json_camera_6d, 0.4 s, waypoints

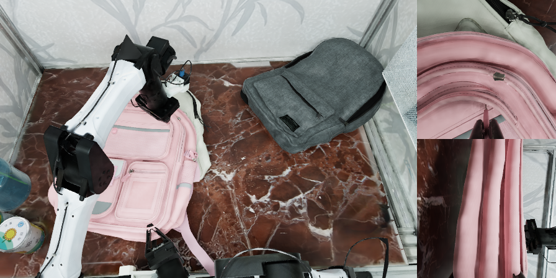R -134 228 706, -47 -69 54, -10 -57 -82, 40. L -123 -59 813, 13 46 88, 77 51 -38, 5. Camera 789, -2 -48 -87
{"right": {"position": [-0.134, 0.228, 0.706], "rotation": [-0.875, 0.443, -0.195, -0.105, -0.568, -0.817], "gripper": 0.040}, "left": {"position": [-0.123, -0.059, 0.813], "rotation": [0.626, -0.724, 0.290, 0.770, 0.512, -0.381], "gripper": 0.005}}

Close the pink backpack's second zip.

{"right": {"position": [-0.135, 0.229, 0.705], "rotation": [-0.873, 0.446, -0.197, -0.106, -0.568, -0.816], "gripper": 0.001}, "left": {"position": [-0.177, -0.082, 0.837], "rotation": [0.272, -0.888, 0.370, 0.956, 0.206, -0.208], "gripper": 0.000}}
